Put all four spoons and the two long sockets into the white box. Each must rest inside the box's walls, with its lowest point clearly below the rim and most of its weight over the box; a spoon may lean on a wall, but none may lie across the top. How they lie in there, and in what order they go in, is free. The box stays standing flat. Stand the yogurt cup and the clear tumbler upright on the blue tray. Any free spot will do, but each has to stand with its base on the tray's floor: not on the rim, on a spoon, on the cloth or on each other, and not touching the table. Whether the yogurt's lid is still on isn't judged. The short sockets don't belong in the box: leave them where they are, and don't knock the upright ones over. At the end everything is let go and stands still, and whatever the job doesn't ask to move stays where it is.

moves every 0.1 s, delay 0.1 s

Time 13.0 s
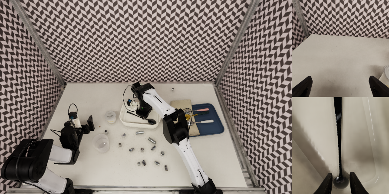C550 R498708384499600501547499588027 L410688376495521598600497506090

R500503499
hold
R499498500
R499498500
R499498500
R499498500
R499498500
R500498500
R500498500
R500498500
hold
hold
hold
R500498500
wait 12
R500486500502500501500 L502491500498504504500
R500473500505500502500 L503482499496509507500
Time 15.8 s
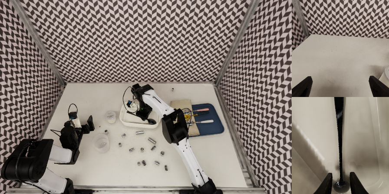C550 R498709384499600501547500588027 L410689375495522598600498506090

R500451500507497503500 L514470498493517513460
R499432501508495505500 L524466497491523518460
R523435500505490502508 L546482491485529523469
R548448497501486499508 L560502484479532526489
R574471490495484495500 L573519478476533527494
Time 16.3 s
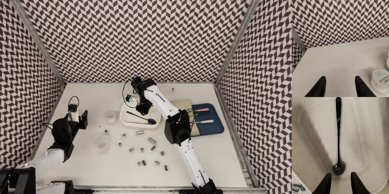C550 R500691384496600508540495591035 L419672375513525596597517482040

R588488493492484494500 L575523475477533528500
R588498495494483496500 L573520474480531528500
R582500495497480498500 L568514475482530529500
R577498495500479500500 L565511477484528529500
R575493500503479501500 L563512477484528529500
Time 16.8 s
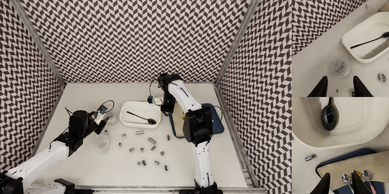C550 R537689379501600496526503596035 L452675366539553576570537439040

R575495502504480502500 L562514475484528529500
R576500501504480501500 L562513474485528530500
R577508499502479501500 L563515473485528529500
R575513499502478500500 L562516473486528529500
R566522500502478500500 L555522474485528529500
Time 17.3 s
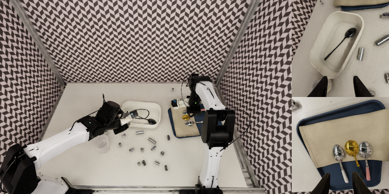C550 R569690377500600498509502600035 L483677359542576549527541413040

R556530500502478500500 L548525474485529530500
R535532502502483500500 L538531475485529530500
R520531504503488500500 L531534474485530530500
R507523506502492500500 L521540474484531530500
R504516505501495500500 L515543475483532530500
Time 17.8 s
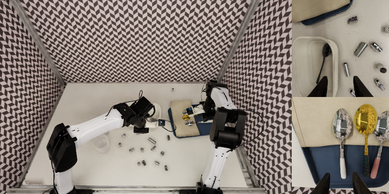C550 R583700375500600499492501600035 L505686354527593525482531407040

R503509505 L505545476482531529500
R503508502 L498545477483530527500
R502509500 L490537477484525523500
R502509499 L487529478486520519500
R502508499 L487516480489514513500
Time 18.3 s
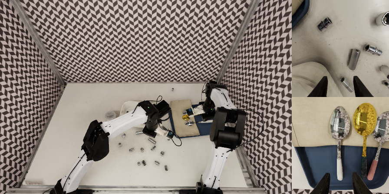C550 R584700376501600502490499599035 L510701352508599509450511414040

R501508498 L489507482492509509500
R501505499 L491503484493505506500
R501502499 L494502486494504505500
L495503488495503504500
L495504488495502504500
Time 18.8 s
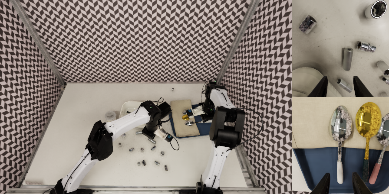C550 R584702376500600500489500599035 L508702351502600504443504418040

L495505489495502503500
L497504492496501502500
L498503495
L499502498
hold
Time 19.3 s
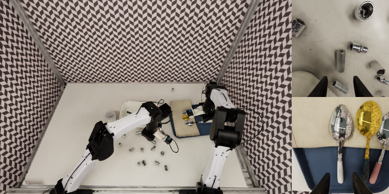C550 R584702376500600500489500599035 L506704348499600500442499419040

hold
hold
L501507499500501500500
L503515498500503500500
L504518498501503500500
L506518500501503499500
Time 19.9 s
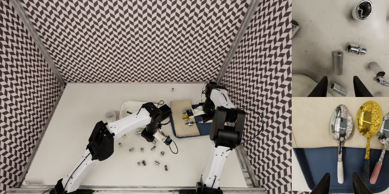C550 R584702376500600500489500599035 L506707346497600499440497420040

L506516502502502498500
L506515504502501498500
L504515504
L505514505502500498500
L504515504
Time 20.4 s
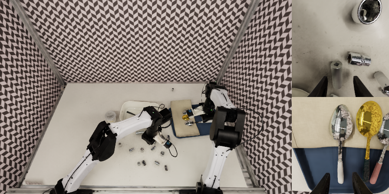C550 R584702376500600500489501599035 L506712346497600499439497421040

L504515504
L504512504
L504508504
L503508503
L502508503
L502508503501500499469
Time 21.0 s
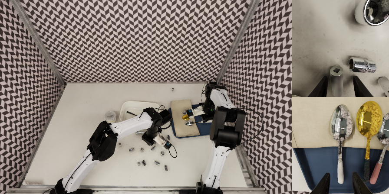C550 R584702376500600500489500599035 L506714346497600499439497421040

L502508503501500499469
L500507501501500500484
L499507500500500501493
L499507500500500501493
L499507500500500501493
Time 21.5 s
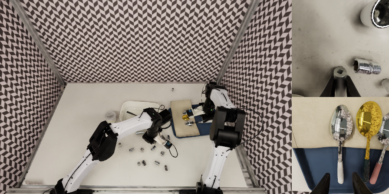C550 R584702376500600500489500599035 L507714347499600500439499421016

L499507500
L499507500
L499496500
L499485500
L499485500
L500486501
L500490501
L500493500
L500493501
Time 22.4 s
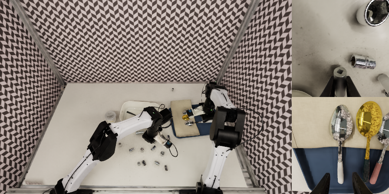C550 R584702376500600500489500599035 L507712346498600499439498421016

L501493502
L501493502
L502494502
L500497501
hold
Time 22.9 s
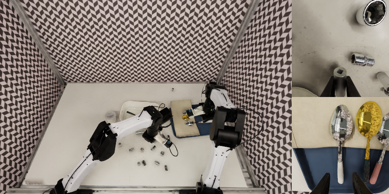C550 R584702376500600500489500599035 L507711347498600500439499421016

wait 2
L500485500
L499471500
L500447502504500496490
L499433502507500493490
L493436523511500490490
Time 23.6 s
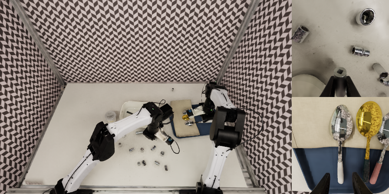C550 R584702376500600500489500599035 L509703348501600502439502421016

L492434547516500486490
L493451572518500483490
L488471590518498484490
L489504585514499489490
L497532573511501493490
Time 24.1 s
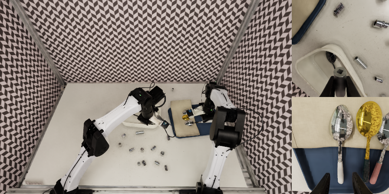C550 R584702376500600500489500599035 L504685371517597519443525422016

L504556545504502498490
L509563523500503501490
L509550511499502501490
L509537510499501499490
L508521509
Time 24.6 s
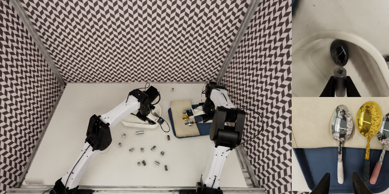C550 R584702376500600500489500599035 L503704379514598517441522422016

L506512508501500497490
L506504508502500497490
L506502507502500497490
L505502506502500497514
L505502506502500497511
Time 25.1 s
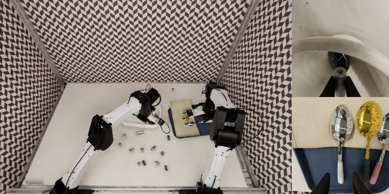C550 R584702376500600500489500599035 L503708380513598517440522423017

L504502506501500497509
L502503503
L500504501
L500504500
L499504499
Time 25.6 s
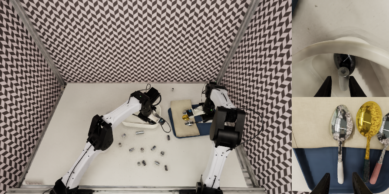C550 R584702376500600500489500599035 L505707381517597519441525423027

L498504499
L498503499
L499501499
hold
hold
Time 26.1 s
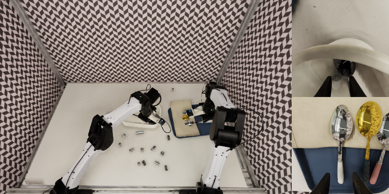C550 R584702376500600500489500599035 L505708381517597518441525423027

hold
R504506500500501501500 L499486500501500499500
R508513500 L499473500503500498500
R509517501500502501500 L499458500503492495500
R508520502 L500443501504485492500
R503521504 L500434502505474488500
R501522504 L501429502506466485500
